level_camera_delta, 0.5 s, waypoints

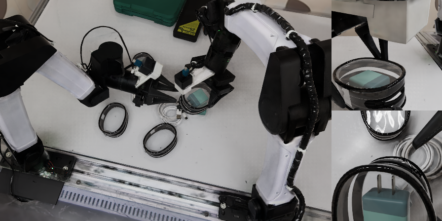R 93 591 328, -26 90 -36, -59 14 79, 76. L 16 582 323, 96 11 -25, -25 1 -97, 27. Camera 698, 0 90 43, 100 0 0

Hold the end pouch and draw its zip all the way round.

R500500500500500500490 L510506498498499502501
